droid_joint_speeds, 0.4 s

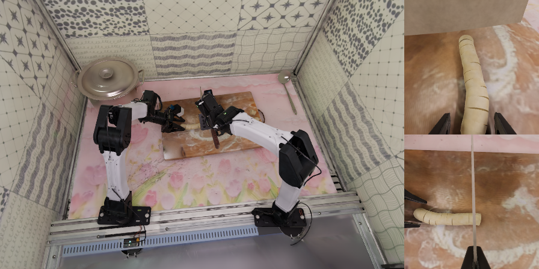R joints 45 102 82 -36 21 25, 365 -23 149, 62 12 -78, 22 -98 2, 3. L joints -9 123 78 -29 58 72, 399 100 45, 2 -87 -49, -100 -2 -1, 44. Camera -185 20 944, 51 -1 -86, 1 -100 2

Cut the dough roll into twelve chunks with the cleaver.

[0.01, 0.03, -0.03, 0.05, 0.01, 0.01, 1.00, -0.01, 0.03, -0.01, 0.04, -0.01, -0.01, 0.56]
